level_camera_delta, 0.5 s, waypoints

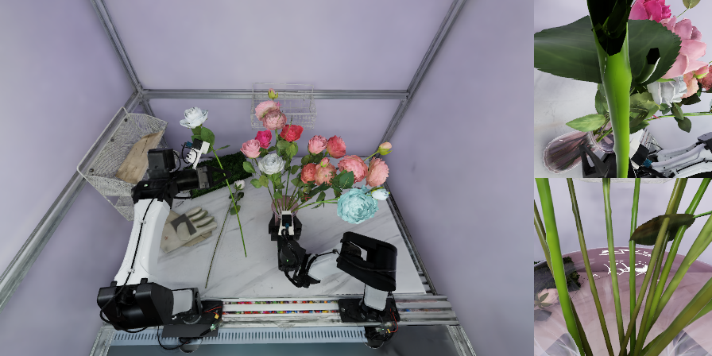R 68 726 412, -2 -1 100, 100 0 2, 68. L -121 514 432, 91 20 36, 39 -74 -55, 2. Camera 888, 0 78 63, 100 -1 0

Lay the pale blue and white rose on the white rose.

R507504501499504498459 L532702577441510554498
